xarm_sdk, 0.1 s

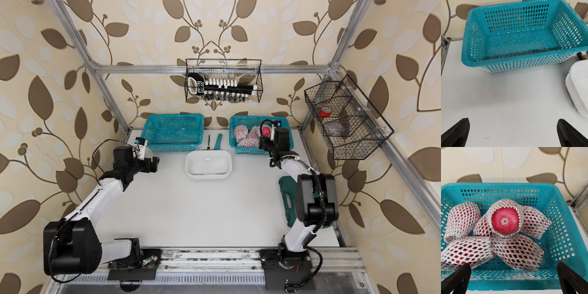R 506 -303 167, 86 -7 -51, -7 -100 1, 94. L 383 298 175, 78 -9 -62, -14 -99 -4, 94. Camera -126 -47 890, 63 1 -78, 0 -100 -1
right.set_servo_cartesian([506.4, -303.2, 166.7, 178.7, -59.1, -2.9])
right.set_gripper_position(850)
left.set_servo_cartesian([382.8, 297.9, 175.4, -176.7, -51.9, -10.9])
left.set_gripper_position(850)

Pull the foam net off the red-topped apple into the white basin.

right.set_servo_cartesian([531.2, -296.1, 164.8, 179.5, -48.7, 3.0])
left.set_servo_cartesian([389.2, 283.0, 193.3, -178.2, -48.6, -24.8])
